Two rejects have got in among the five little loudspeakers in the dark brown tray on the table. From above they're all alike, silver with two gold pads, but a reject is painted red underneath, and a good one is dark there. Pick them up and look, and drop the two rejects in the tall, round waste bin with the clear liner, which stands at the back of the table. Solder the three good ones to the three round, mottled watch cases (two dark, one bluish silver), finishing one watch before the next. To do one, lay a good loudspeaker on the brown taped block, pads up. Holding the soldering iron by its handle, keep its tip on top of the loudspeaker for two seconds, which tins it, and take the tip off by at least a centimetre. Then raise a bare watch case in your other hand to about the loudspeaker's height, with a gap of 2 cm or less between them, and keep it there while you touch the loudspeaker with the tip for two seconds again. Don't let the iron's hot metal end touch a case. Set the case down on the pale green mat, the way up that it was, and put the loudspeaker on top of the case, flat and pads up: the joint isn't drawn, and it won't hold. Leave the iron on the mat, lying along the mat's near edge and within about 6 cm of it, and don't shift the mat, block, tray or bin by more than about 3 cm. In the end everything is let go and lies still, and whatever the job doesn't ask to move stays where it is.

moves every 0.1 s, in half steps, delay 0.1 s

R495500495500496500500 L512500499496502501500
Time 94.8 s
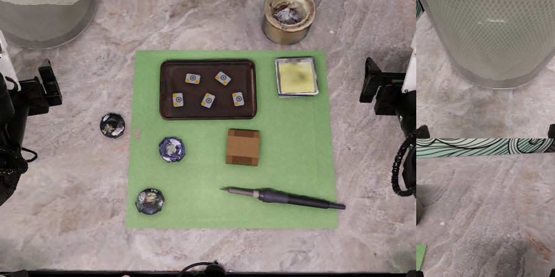C572 R575691345501541591600503497095 L417690344487547587599500515094

R489502489499492498500 L522500498492504500500
R476504473499480496460 L551496497482508503460
R465500462499470496460 L570486500476512502460
R469492469501474498470 L557478505482508503461
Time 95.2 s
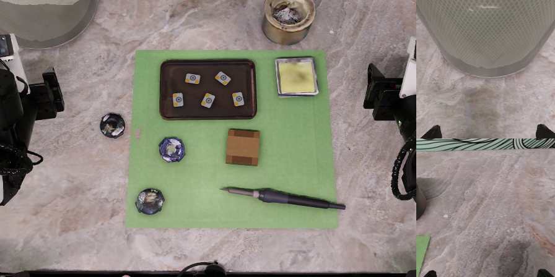C572 R573693342497543590600503502066 L423692342490553584599502510066

R465490470501470496490 L554484500478506502481
R462496465501466496495 L560498490470506504490
R459502457498464494500 L566496491468506504500
R455504454498462494500 L576498490466510505500
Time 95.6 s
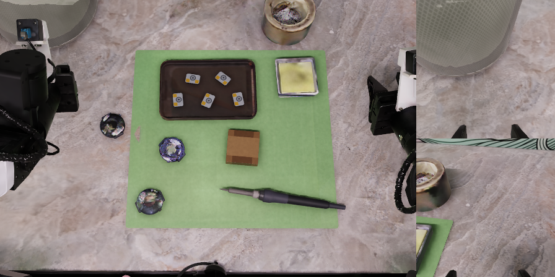C572 R569692337485543589599501516046 L435689343496562579600504502037

R452502453498460494500 L571508485462508506500
R453502455497460495500 L566512482460506507500
R454504452497460495500 L570508483460508507500
R451506449497458495500 L572506483461508508500
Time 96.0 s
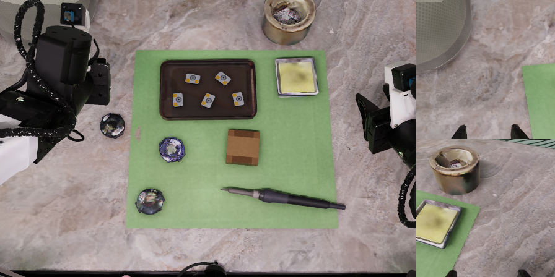C572 R563692330471544585594499533046 L449688343502573568600505492037

R453512448495460495500 L568506482463508508500
R452512446495460495500 L569506479461508508500
R452510445495460495500 L570508477460508507500
R454510444495460497500 L570506477460510507500
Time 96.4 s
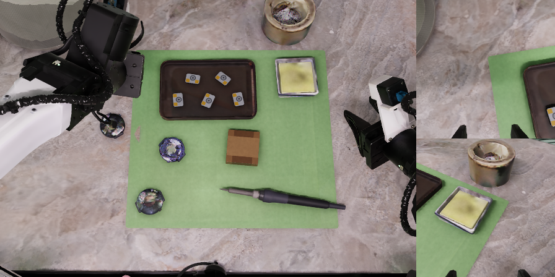C572 R557692324458546578587497549046 L462687343503583555598507484037

R451510443495458497500 L573506472460512505500
R449514441493458496500 L573506470458512507500
R451514443493460496500 L569506471460510507500
R446510436495454495500 L573506470458512507500
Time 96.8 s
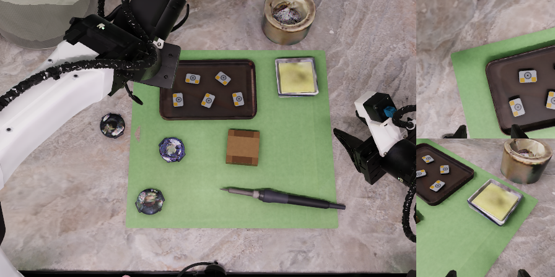C572 R551693317446549569577495564046 L476687342505591541597506475037

R440510429495448495500 L572508466456512508500
R450504443495458497500 L547508469465508507500
R449502441495456497500 L536510465467506507500
R445496440497452497500 L529508463467506509500
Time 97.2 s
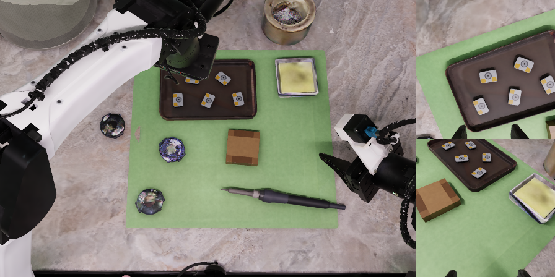C572 R544696308436553555563496578046 L489687342507596527594503467037

R439494434497446497500 L530504473471504506500
R441492435498448499500 L520506476477504506500
R455494448498460501500 L506510469479502508500
R460494453498466501500 L498508476485500506500
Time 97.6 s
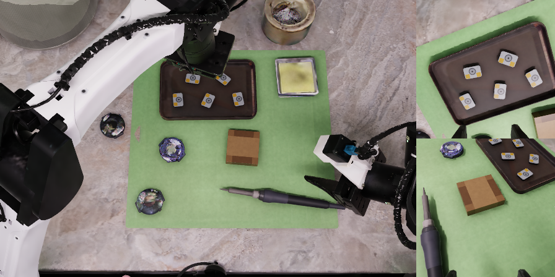C572 R537697300427556538543495590046 L494687341505598518593502464037

R466492459498470501500 L497506482488500503500
R467490463498472501500 L498506486490498503500
R474488474499478502500 L499506488492498502500
R477488477499480502500 L497504490492498502500
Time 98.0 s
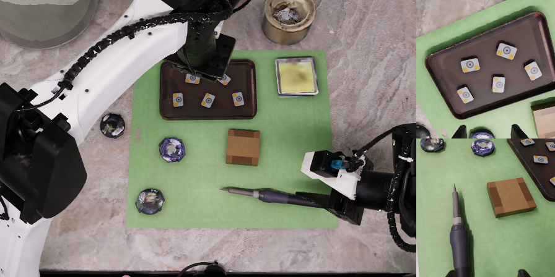C572 R533698294423558528531495595046 L494687339504599515593501464037

R480490479497482503500 L500504492494500502500
R478488479497482503500 L500504494
R478488479497482503500 L499502496
R480488479497482503500
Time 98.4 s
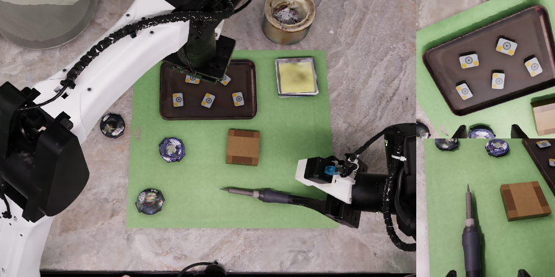C572 R531698292422559522524496597046 L493687338504599513593501464037

R480488480497484503500
R486488485497488505500
R489488489497490505500
R490488492497494505500
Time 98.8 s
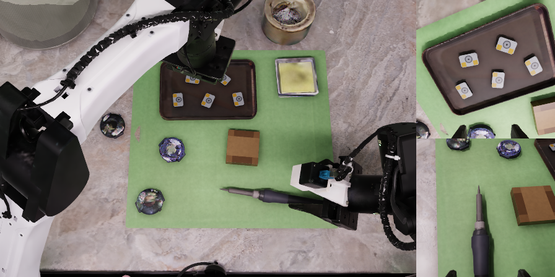C572 R529698290422560518519496598046 L493687338504599512593501464037

R490488492497494505500
R490486494499494504500
R490486494499494504500
R493488496499496504500
R495492495
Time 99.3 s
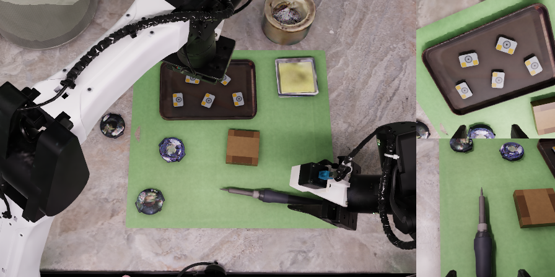C572 R529697289421559517518496598046 L493687338504599512593501464037

R497496497
R498496499
hold
hold
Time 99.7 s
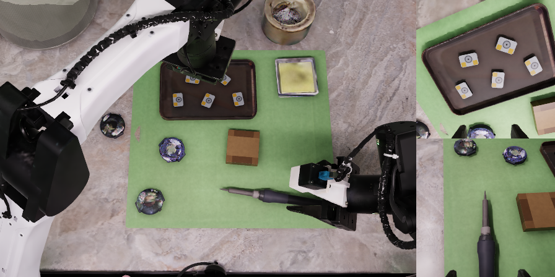C572 R528697289420558515517497599046 L493687338504599512593501464037

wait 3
R497508505 L504510501
R494516510502500501500 L506518500
R492526515 L512544499498504501500
R490536517504500501500 L518566497496508499500
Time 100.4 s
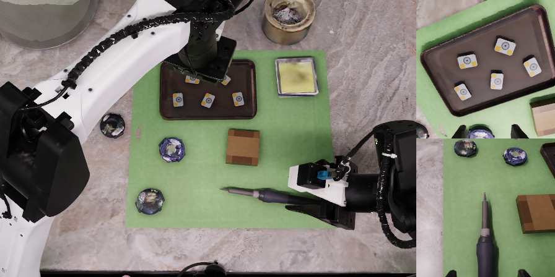C572 R527697289420558515516497599046 L494688338504599513593501464037

R491540513505502503500 L522584498494510500500
R492540510507502502500 L523590500495512497500
R494530510507502502500 L519572501497510497500
R496526509509502502500 L515558502499510496500
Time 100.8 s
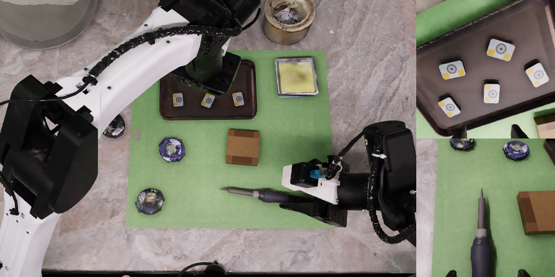C572 R526702291419557514515497599046 L496700336503600509592500461037

R497528505508502500500 L514546505501508496500
R499532498 L509544504499506496500
R501526498 L504538499498506499500
R504526499499504498500 L502536499496506501500
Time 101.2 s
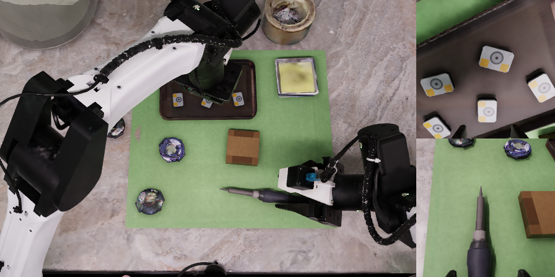C572 R525705291419556515514494599046 L497706337505599509591499459037

R503526497495506495500 L501530498496504501500
R504532491490504494500 L499530496495504503500
R505532488490504492500 L498530494495504503500
R508528492492506494500 L497524495495504503500
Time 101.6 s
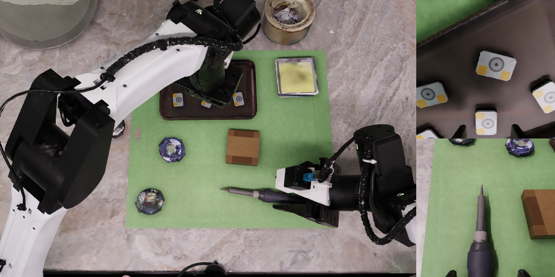C572 R524707291418556514514496599046 L497710337505600508591499458037

R508528492492506494500 L499522496497504503500
R510530491492506492500 L499522496
R510530489492504492500 L499520496497504503500
R510524491494504493500 L497518497
